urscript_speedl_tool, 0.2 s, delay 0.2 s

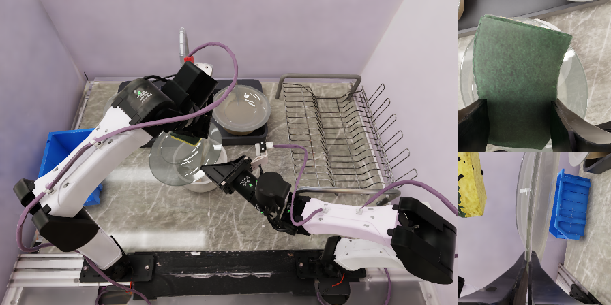R -40 619 328, -70 3 71, 18 98 13, 4. L -82 540 406, 6 74 67, 98 8 -18, 53. Camera 860, 2 86 52, 100 -2 0

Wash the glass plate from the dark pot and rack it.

speedl(in_tool([-0.002, 0.016, 0.001, 0.30, -0.01, 0.13]), a=5) # right
rq_move(255) # right
speedl(in_tool([0.000, 0.000, 0.000, 0.01, 0.00, -0.01]), a=5) # left
rq_move(163) # left
